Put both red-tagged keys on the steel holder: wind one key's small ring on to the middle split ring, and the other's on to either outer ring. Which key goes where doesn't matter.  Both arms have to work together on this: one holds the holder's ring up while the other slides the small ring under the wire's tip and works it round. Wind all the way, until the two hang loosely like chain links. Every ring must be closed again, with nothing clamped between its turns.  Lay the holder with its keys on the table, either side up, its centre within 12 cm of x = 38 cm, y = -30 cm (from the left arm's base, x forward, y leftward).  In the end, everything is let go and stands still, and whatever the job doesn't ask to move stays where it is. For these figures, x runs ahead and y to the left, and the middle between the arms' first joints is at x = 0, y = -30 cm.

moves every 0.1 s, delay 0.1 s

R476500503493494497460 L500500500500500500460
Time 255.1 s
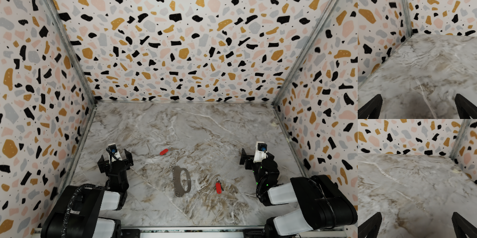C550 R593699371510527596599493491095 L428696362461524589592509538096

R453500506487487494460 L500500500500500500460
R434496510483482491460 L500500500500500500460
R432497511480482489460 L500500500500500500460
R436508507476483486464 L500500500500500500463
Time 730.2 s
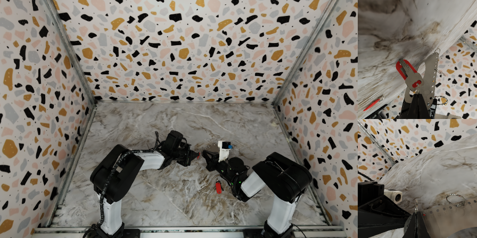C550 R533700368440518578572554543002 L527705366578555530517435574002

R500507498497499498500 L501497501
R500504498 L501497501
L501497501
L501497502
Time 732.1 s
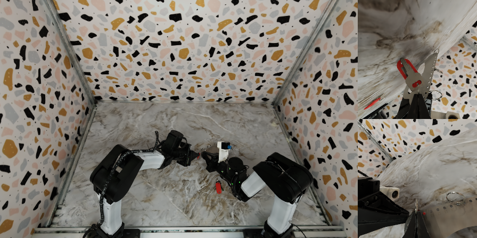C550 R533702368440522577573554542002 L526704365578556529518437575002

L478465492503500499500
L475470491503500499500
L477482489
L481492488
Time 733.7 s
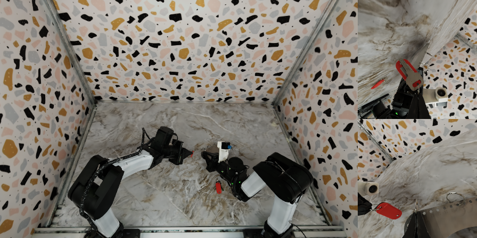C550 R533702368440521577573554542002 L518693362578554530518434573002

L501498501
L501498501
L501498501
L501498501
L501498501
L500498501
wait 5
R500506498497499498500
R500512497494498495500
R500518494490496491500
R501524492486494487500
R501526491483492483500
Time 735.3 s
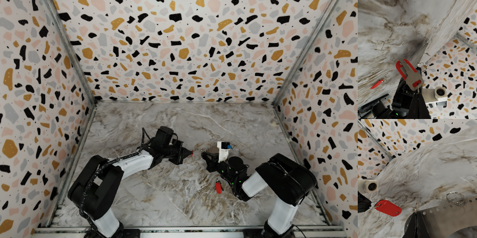C550 R533703367439527575574553541002 L518693362578554530518434573002

R501527491480491481500
R501526490479489478500
R502527487477488477500
R503527486476488476500
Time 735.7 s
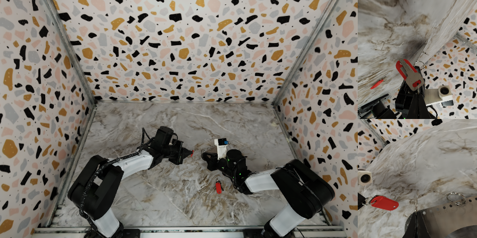C550 R533704367439547564579546541002 L518693362578554530517434573002

R504526484475488476500
R505525483475488476500
R506523482475488476500
R507521482475487476500
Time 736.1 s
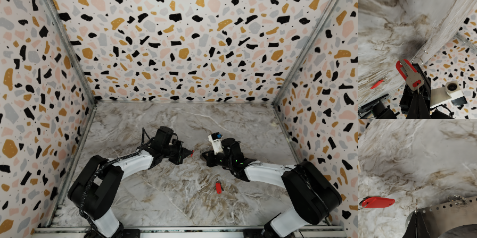C550 R532705368444565551583538541002 L518693362578554530517434573002

R508522481475487476500
R509527479473487476500
R510530476472488475500
R510528476472488475500
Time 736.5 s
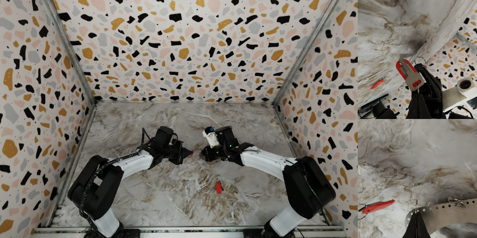C550 R531705369454582533584529545002 L518693362578554530517434573002

R510525476472488475500
R511523475473488474500
R511522473472488473500
R512521472472488473500
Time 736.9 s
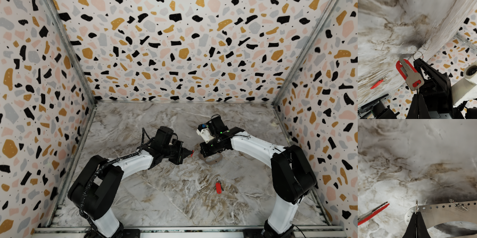C550 R530706370466592517585522548002 L518693362578554530517434573002

R513520472472488473500
R514519473473489475500
R513517473474489476500
R512516474477491479500
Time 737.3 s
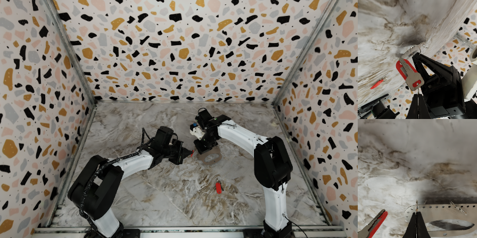C550 R528709372481598501583515553002 L518693362578554530517434573002

R512514474480493482500
R513513473482494485500
R512511476485495488500
R510511480487496490500
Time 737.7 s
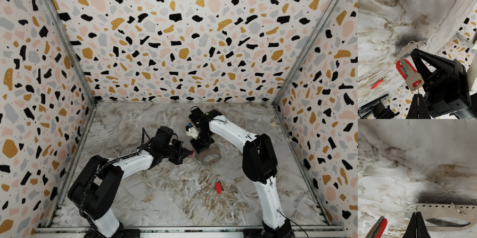C550 R527710372490599494582512556002 L518693362578554530517434573002

R509511481488497491500
R508512481489497491500
R509512479489498492500
R510511479489498492500
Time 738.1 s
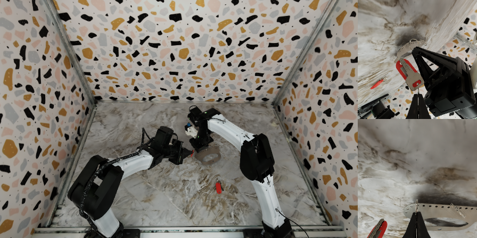C550 R527710373491599494581511557002 L518693362578554530517434573002

R510511479489498492500
R510511479489498492500
R510511479489498492500
R510510480490498493500
R510505483491499494500
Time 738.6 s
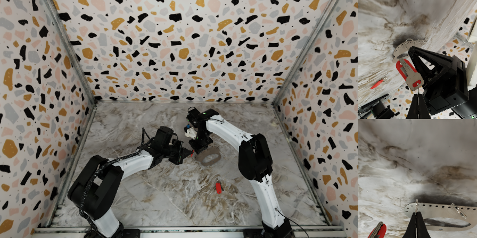C550 R527712370494599489581511557002 L518693362578554530517434573002

R508500488494499496500
R506498492496500497500
R504499495
R502500497
